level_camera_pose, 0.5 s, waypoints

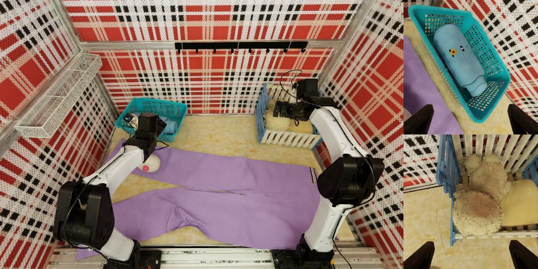R 384 558 592, 6 75 66, 99 6 -16, 89. L -232 592 529, -22 51 83, 65 -56 51, 89. Camera 797, 0 77 64, 100 0 0
R596640398506575566599506484089 L442648382478551583565444551089

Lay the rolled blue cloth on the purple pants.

R597642396507582557598506481089 L449656395490568572542437566089
